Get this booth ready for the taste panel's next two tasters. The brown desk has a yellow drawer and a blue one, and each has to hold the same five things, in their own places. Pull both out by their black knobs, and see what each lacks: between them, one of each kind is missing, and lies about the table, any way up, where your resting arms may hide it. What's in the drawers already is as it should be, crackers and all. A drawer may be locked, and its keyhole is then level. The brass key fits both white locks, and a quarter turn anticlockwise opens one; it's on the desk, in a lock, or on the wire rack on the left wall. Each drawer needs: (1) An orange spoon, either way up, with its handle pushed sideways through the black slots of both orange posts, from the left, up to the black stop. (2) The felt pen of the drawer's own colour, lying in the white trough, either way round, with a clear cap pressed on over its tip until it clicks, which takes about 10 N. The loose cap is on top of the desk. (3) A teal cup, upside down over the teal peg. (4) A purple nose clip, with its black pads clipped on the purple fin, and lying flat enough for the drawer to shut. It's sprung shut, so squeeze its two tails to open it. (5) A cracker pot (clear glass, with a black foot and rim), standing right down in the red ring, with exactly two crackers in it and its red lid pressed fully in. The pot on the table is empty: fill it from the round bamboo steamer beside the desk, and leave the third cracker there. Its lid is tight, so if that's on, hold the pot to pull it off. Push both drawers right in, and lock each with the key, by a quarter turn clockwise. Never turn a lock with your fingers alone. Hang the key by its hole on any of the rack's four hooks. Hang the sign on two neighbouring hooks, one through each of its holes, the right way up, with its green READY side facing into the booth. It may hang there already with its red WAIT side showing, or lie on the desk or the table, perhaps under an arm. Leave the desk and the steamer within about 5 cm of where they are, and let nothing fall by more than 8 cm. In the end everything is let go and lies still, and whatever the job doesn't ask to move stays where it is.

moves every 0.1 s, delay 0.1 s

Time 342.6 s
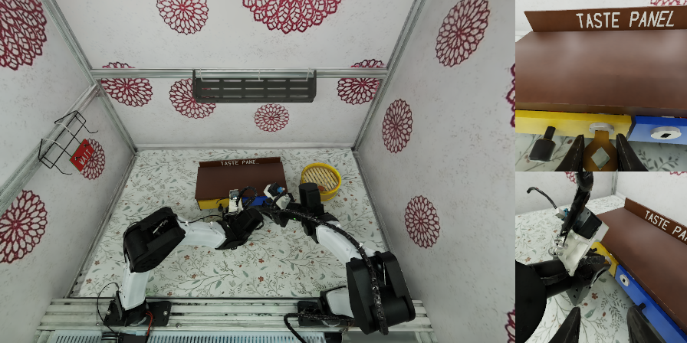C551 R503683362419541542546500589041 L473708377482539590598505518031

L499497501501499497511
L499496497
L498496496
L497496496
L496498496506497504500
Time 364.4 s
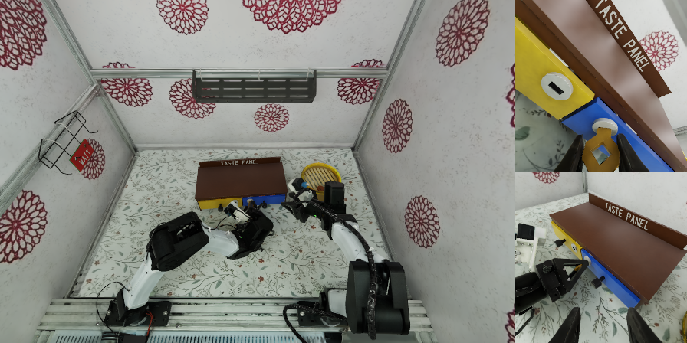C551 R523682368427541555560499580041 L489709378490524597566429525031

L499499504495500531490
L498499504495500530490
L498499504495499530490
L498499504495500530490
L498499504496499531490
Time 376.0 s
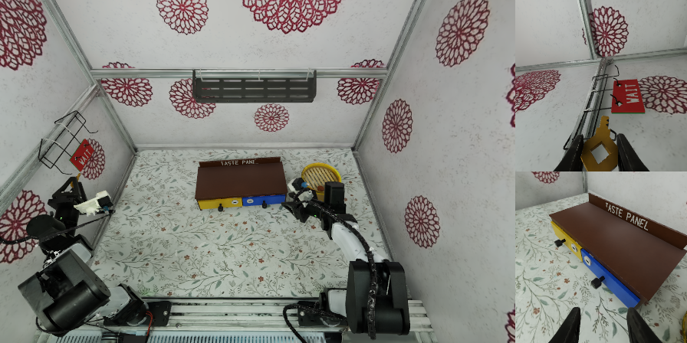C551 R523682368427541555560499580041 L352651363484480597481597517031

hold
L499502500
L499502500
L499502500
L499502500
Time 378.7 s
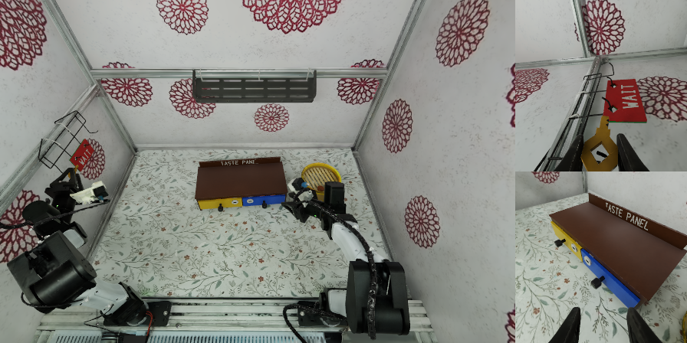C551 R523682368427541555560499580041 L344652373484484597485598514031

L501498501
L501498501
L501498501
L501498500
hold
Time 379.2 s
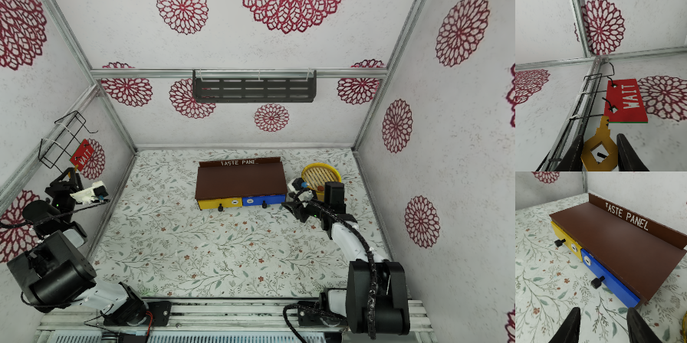C551 R523682368427541555560499580041 L344652374485484597484598514031

hold
L497499500
L494499499
L491499499
L490500498
L494500498
L496498498
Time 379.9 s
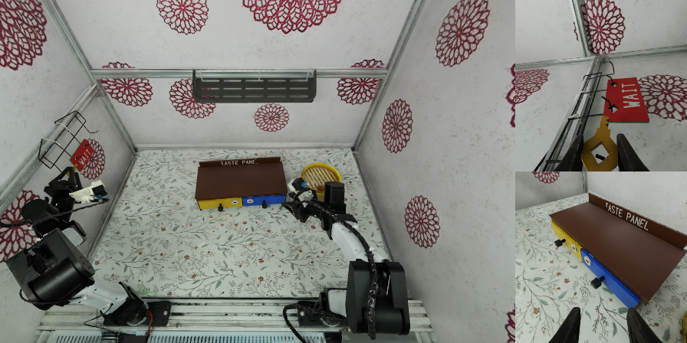C551 R523682368427541555560499580041 L343652374484483597483598514031

L496501499
L494503500
L494503500
L493502499
L493500498
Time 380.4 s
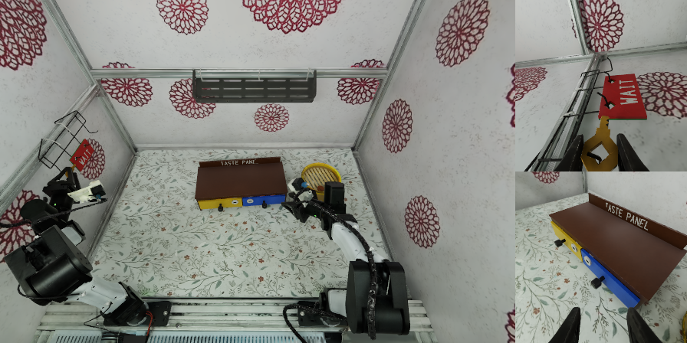C551 R523682368427541555560499580041 L341653375484483597483598514031

L492500498
L493503498
L494505498
L496505498
L498505498499502498490
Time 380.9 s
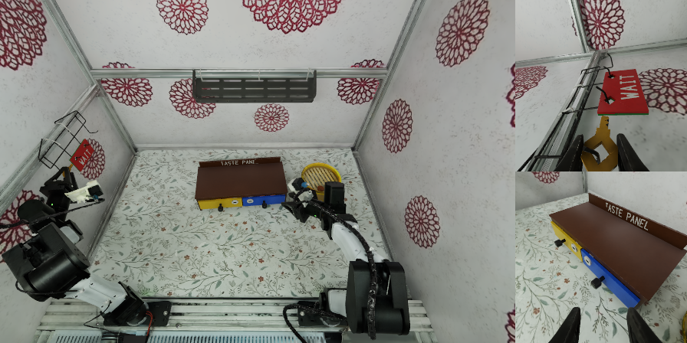C551 R523682368427541555560499580041 L338653375484482597481597515031

L499505498498502497490
L499505498498502497490
L499505498498502497490
L498505498498502497490
L499504498499501497490
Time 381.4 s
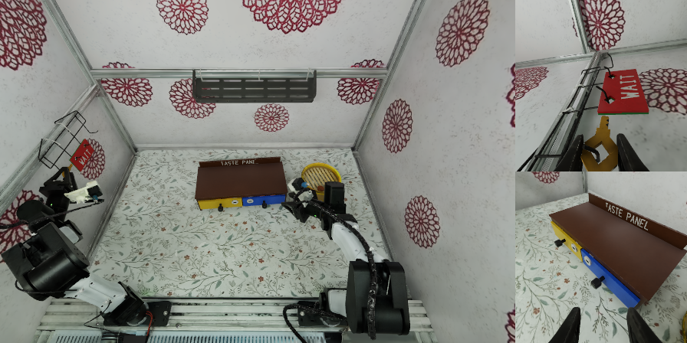C551 R523682368427541555560499580041 L338653375485482597481597515031

L500504499
L500503500
L500503500
L500503500
L499503500
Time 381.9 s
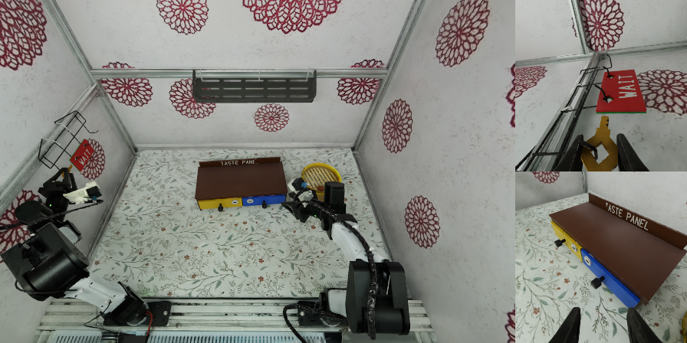C551 R523682368427541555560499580041 L338653375486483597483598515031

L500502500
L500502500
L500502500
L500502500
L500502500
L500502500
L500502500
L500502500
L500502500499500500516
L500502500499500500516
L500502500499500500512
hold
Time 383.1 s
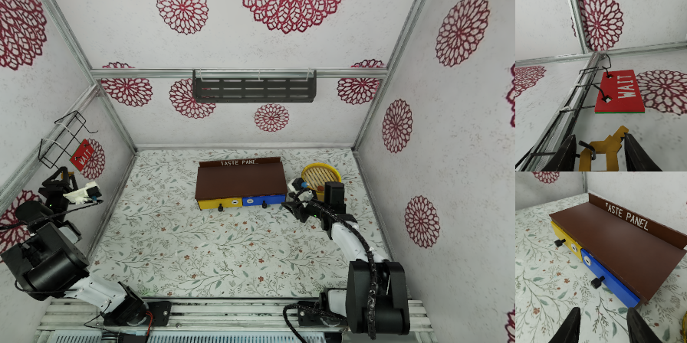C551 R523682368427541555560499580041 L338654375486483598484598514045

hold
hold
L506501492
L512502485
L527500484
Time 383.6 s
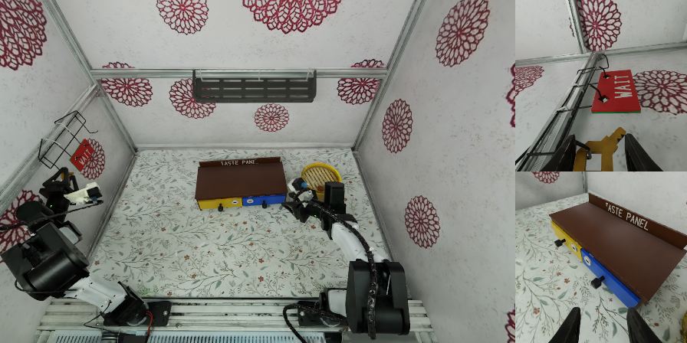C551 R523682368427541555560499580041 L338655374485484598485598513046

L539496487
L536494492
L528492503502493500500
L519493509502486498500
L508496515501479496500
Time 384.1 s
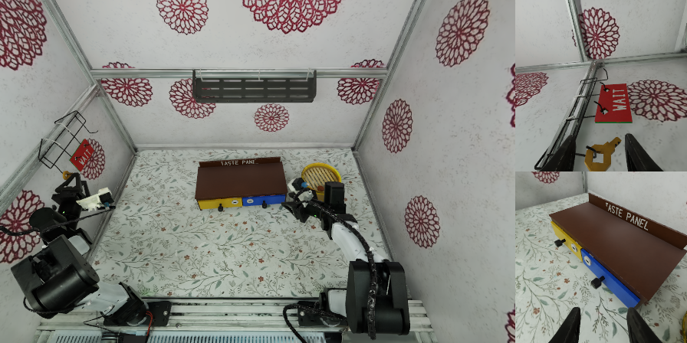C551 R523682368427541555560499580041 L350656371485485598485598513046

L494496516500473496500
L482496516500469495500
L478493516501468495500
L476490517502467496532
L476490516502467496532
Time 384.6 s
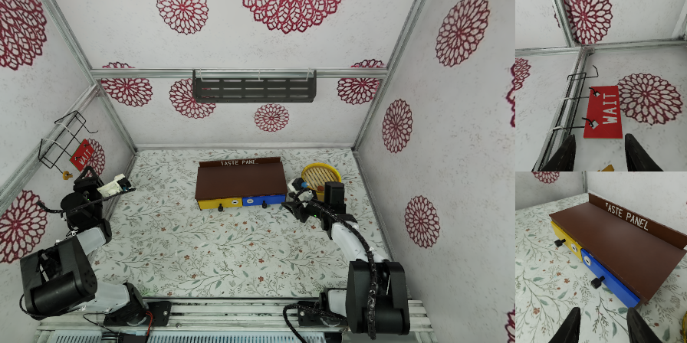C551 R523682368427541555560499580041 L353659380460491591490599505054

L477490515502467496517
L479489514503468496500
L483488507504476497500
L486488505504478497500
L487488504504480497500
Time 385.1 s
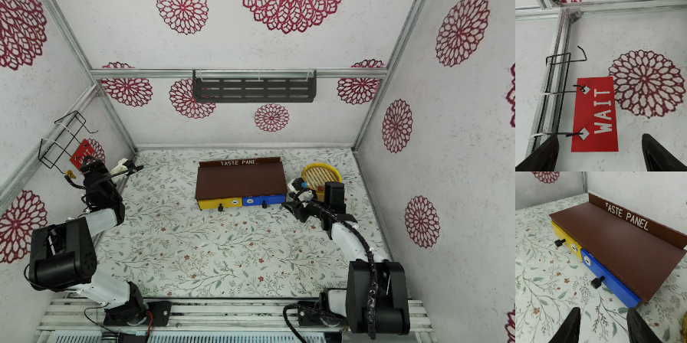C551 R523682368427541555560499580041 L348661388432496573493600499078

L491487509505481497500
L494489506505486497500
L495490504504488497500
L496490504504489498500
L497489507505489498500
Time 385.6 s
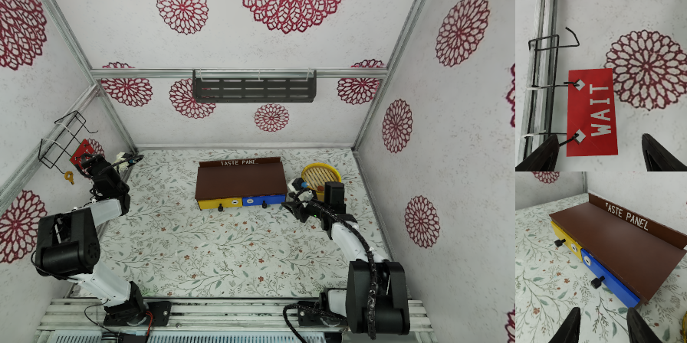C551 R523682368427541555560499580041 L345661391420499559496600497078

L498490508505489498500
L498491508505489497500
L499490506505492498500
L500490503505495498500
L501490501505497499500
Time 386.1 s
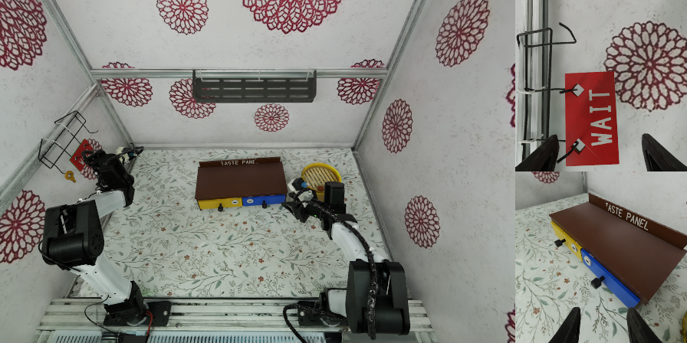C551 R523682368427541555560499580041 L344660394414500550498600496078

L502490502505499499500
L502488503505500500500
L503488504505500500500
L502489503505500500500
L502493502504500500500
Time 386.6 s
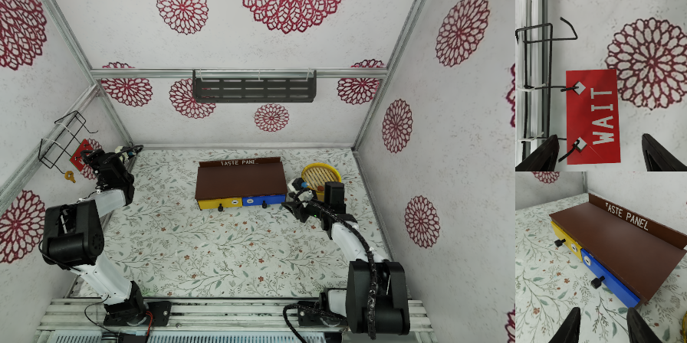C551 R523682368427541555560499580041 L344659394412500548499600498078

L501497501
L500498500
L500498500
hold
hold
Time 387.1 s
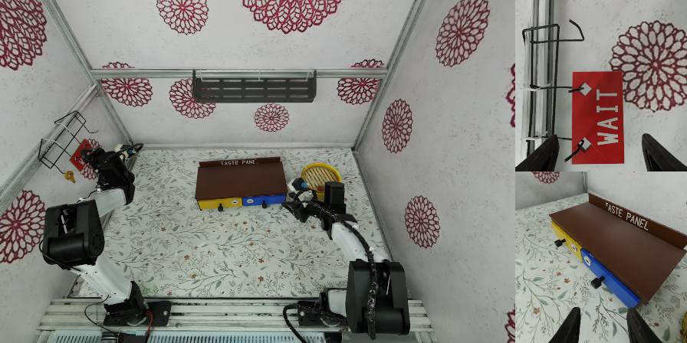C551 R523682368427541555560499580041 L344658394412499548499600500078

hold
hold
hold
hold
L493501505499501503500
L488501508499502506500
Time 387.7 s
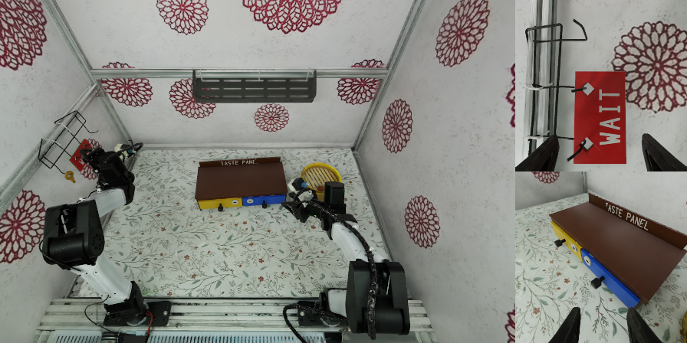C551 R523682368427541555560499580041 L344658394412498548499600501078

L484500509499503508500
L487498507499503507500
L488493505501503506500
L491491506501503505500
L491492507501503505500
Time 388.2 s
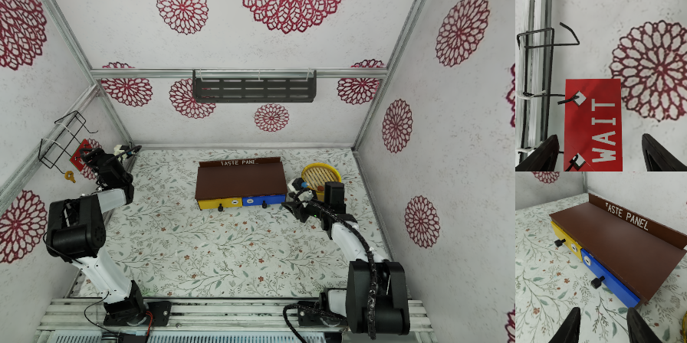C551 R523682368427541555560499580041 L341660397413494549493600501078

L492495505500502504500
L491497505499502503500
L491497505499502502500
L490497505
L492498504
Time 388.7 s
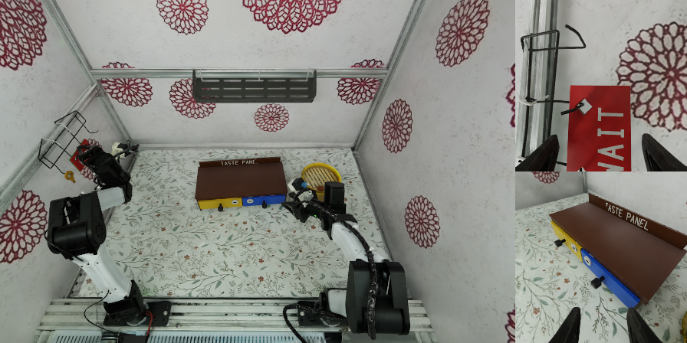C551 R523682368427541555560499580041 L338658399414490550491600503078

L495500503
L496501502498502501500
L497502501497501501500
L497502501497501501500
L497502501
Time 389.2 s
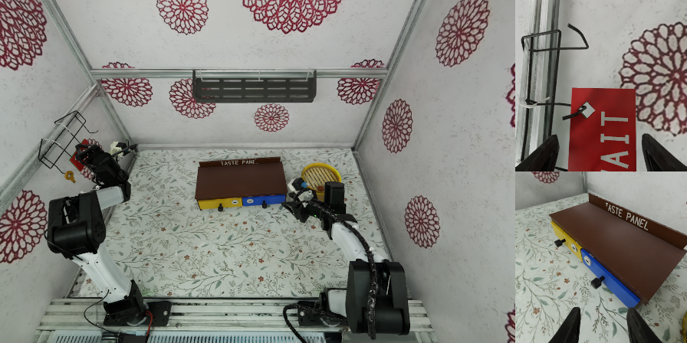C551 R523682368427541555560499580041 L337657399414490550490599503078

L498502501
L499502501
hold
hold
hold
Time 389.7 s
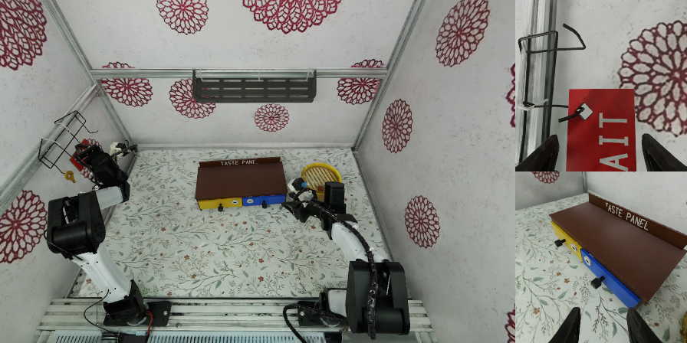C551 R523682368427541555560499580041 L337658400415490551489599501078

hold
hold
hold
L498499499500499494500
L497500499500497489500
L497498498501497490472
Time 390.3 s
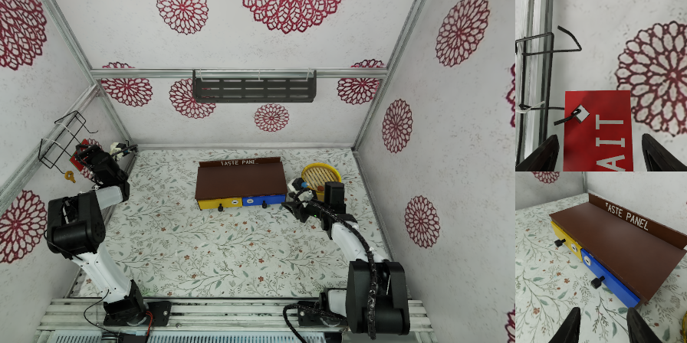C551 R523682368427541555560499580041 L337659400415493552491600499078

L499496495502497493472
L500498492501497495484
L500503492499497496490
L501500492500497497490
L501500492500498498490
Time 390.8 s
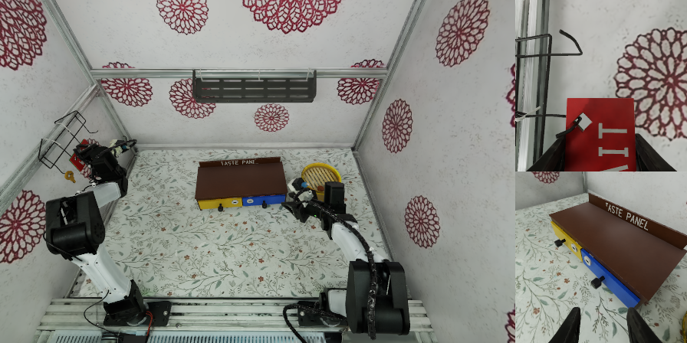C551 R523682368427541555560499580041 L336658402414497551497600500061

L500500492501498498490
L499500492501497499490
L500501492
L499501493
L499502493500497500490
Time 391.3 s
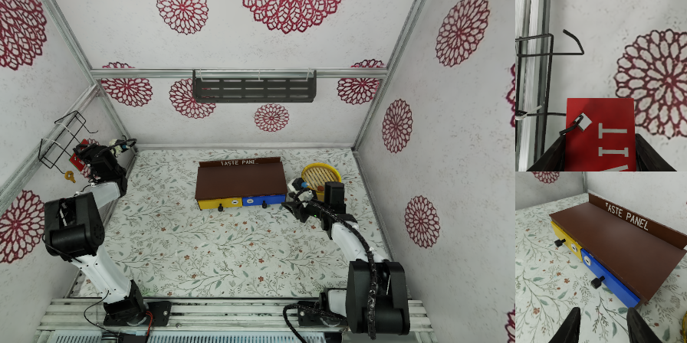C551 R523682368427541555560499580041 L337657401415499552499600500061

L498502494500497500490
L497503495500497500490
L497503495499497500490
L496504496499497500490
L497504496499497500490
L497504496499497500490
L496504495499497500490
L496504496499497500490
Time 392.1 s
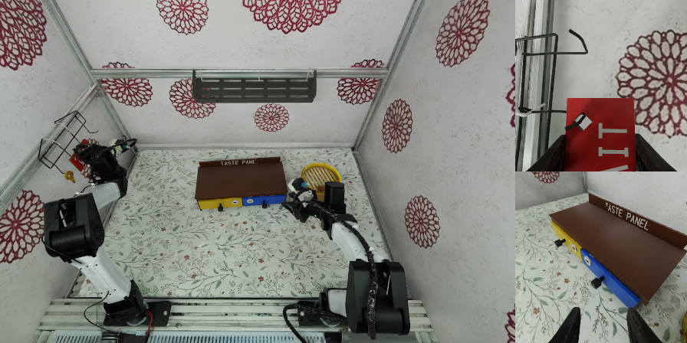C551 R523682368427541555560499580041 L337657401415498552499600501061

L498502499499496500490
L499500502499496500490
L503499503499496499490
L506498504499496499490
L510497503499496500490
L514497503
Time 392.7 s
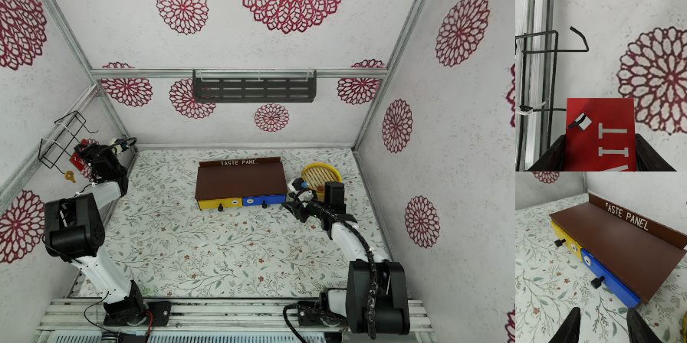C551 R523682368427541555560499580041 L337656400413499550499600501061

L517494502
L518493502
L522492501
L525491501
L521491501
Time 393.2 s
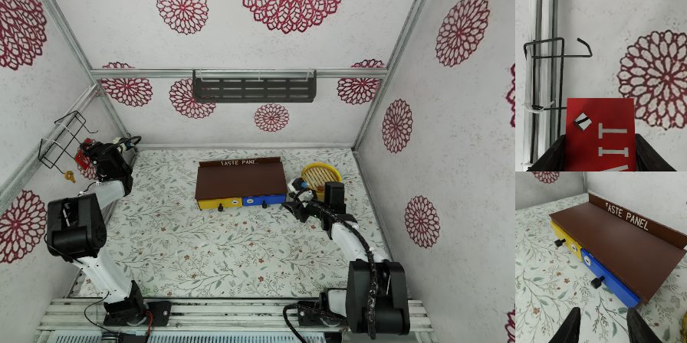C551 R523682368427541555560499580041 L341656401412499548498600500061

L519494501
L516494505500503500490
L517490508501505500490
L519486512503507501490
L519485512503508501490
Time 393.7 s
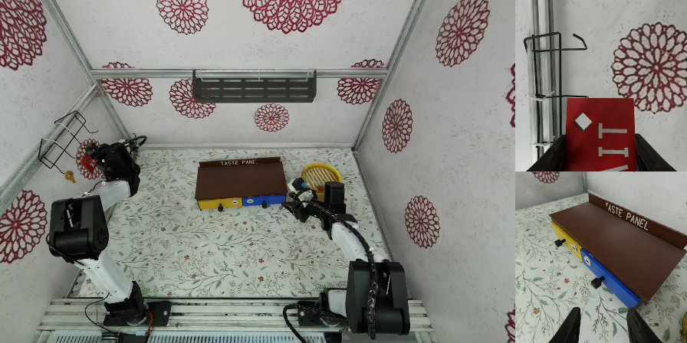C551 R523682368427541555560499580041 L347657398409501541500600497061

L518486513503508501490
L518487513503508501490
L517487513503508501490
L513487513503508502490
L511488513503508502490
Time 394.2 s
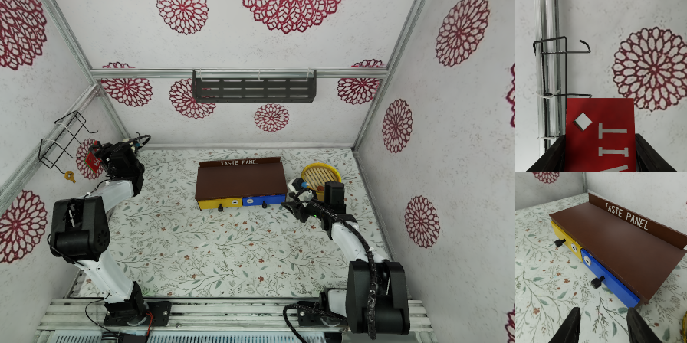C551 R523682368427541555560499580041 L351656398409501541500600498061

L509487512503509502490
L509487513503509502490
L509486514503509502490
L509486513503508502490
L508487512503508501490
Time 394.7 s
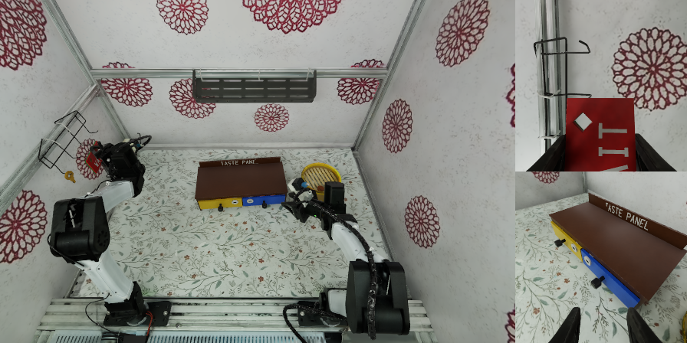C551 R523682368427541555560499580041 L351656398409501542500600498061

L506489510503506501490
L503490507503504500490
L501493504
L500496502
hold
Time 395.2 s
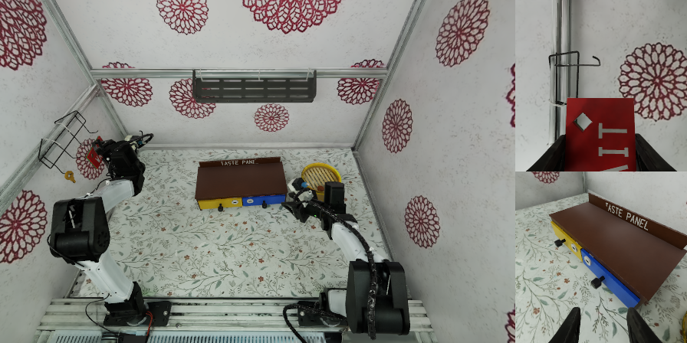C551 R523682368427541555560499580041 L353653401412499548499600500061

hold
L499502499
L499502499
L499502499
L499502499
L499502499
L499502499
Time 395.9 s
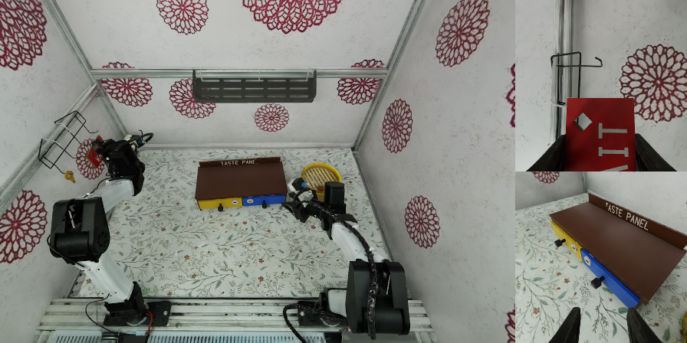C551 R523682368427541555560499580041 L353653401412499548499600501061

hold
hold
hold
L501485498
L504469497500501499490
L516453493501506495490
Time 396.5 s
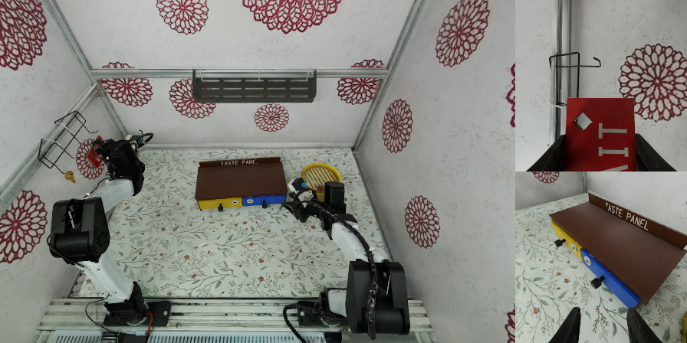C551 R523682368427541555560499580041 L353652401412500548499600500061

L528446488502511491490
L539464486500516487490
L544488488498518485490
L534514495494515487490
L534528498491515487490
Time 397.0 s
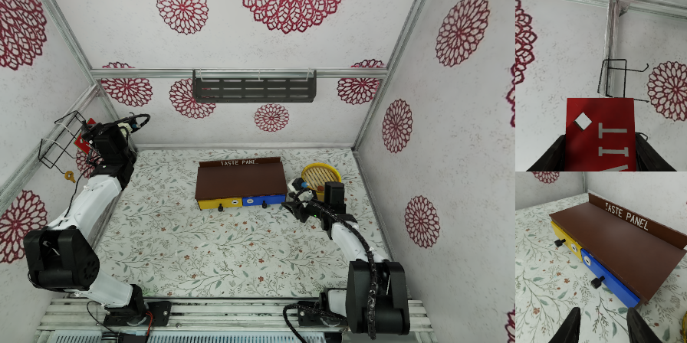C551 R523682368427541555560499580041 L364629394420503560511599510061

L537530497492517486490
L532524496494514488490
L536520491496515486490
L538522490496515485490
L532524493495513487490
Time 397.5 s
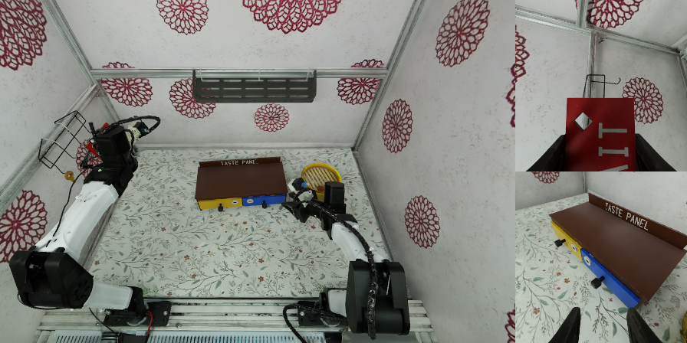C551 R523682368427541555560499580041 L376630390433516573527596504061

L535523492494513486490
L537521491493513485490
L534520493493512487490
L536510490493512485490
L537502488493511483490
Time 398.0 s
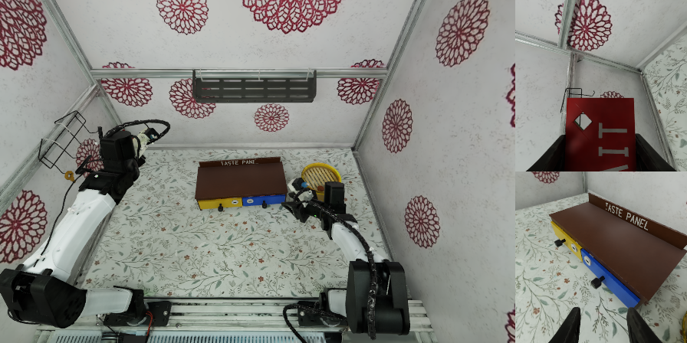C551 R523682368427541555560499580041 L389634386449527581542591496061

L533500490494509485490
L536505488492509484490
L538513486489509483490
L533515489489508486490
L535520489488507485490
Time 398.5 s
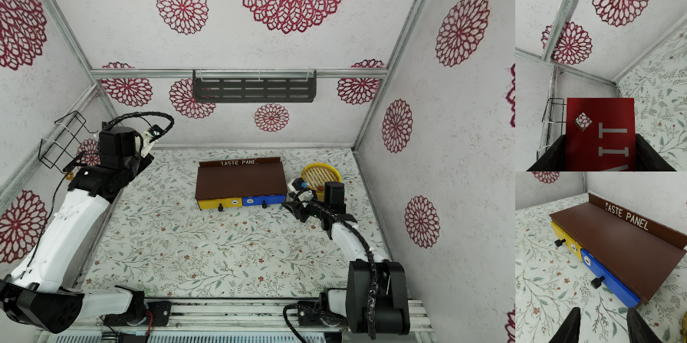C551 R523682368427541555560499580041 L403629380468540586559579485061

L536527488487507485490
L534528491487506487490
L536530491486505486490
L537530490485504485490
L536529492486504487490
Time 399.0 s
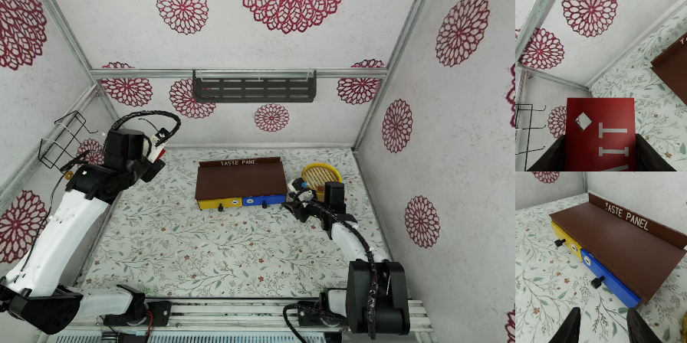C551 R523682368427541555560499580041 L415633374484553583571565472061

L538530491485504486490
L540529489484503486490
L536525491485502487490
L538523489484501487490
L540523488482501486490
